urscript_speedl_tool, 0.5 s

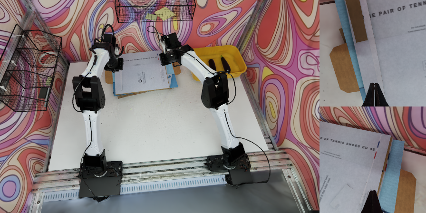R 29 775 764, -30 75 59, 91 4 41, 0. L -243 800 706, 3 94 34, 100 -1 -5, 0. Camera 918, 0 87 50, 100 0 0

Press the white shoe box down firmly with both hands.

speedl(in_tool([-0.021, -0.077, 0.052, 0.06, 0.04, -0.11]), a=5) # right
rq_move(255) # right
speedl(in_tool([0.010, 0.070, 0.055, -0.03, 0.06, 0.10]), a=5) # left
rq_move(255) # left
